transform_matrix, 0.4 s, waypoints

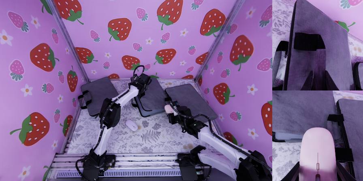R 277 -194 125, 73 20 -66, 27 -96 1, 58. L 508 15 156, 68 -8 -73, 27 -90 35, 20. Camera -123 63 879, 64 0 -77, -1 -100 -1
right matrix: 0.632 0.273 0.725 0.277 0.184 -0.962 0.202 -0.194 0.753 0.006 -0.658 0.125; gripper: 0.058
left matrix: 0.682 0.269 0.680 0.508 0.432 -0.898 -0.079 0.015 0.590 0.348 -0.729 0.156; gripper: 0.020

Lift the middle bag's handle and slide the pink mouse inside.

right matrix: 0.632 0.283 0.722 0.266 0.192 -0.959 0.208 -0.157 0.751 0.007 -0.660 0.113; gripper: 0.052
left matrix: 0.584 0.227 0.780 0.526 0.585 -0.783 -0.210 -0.011 0.563 0.579 -0.590 0.230; gripper: 0.014
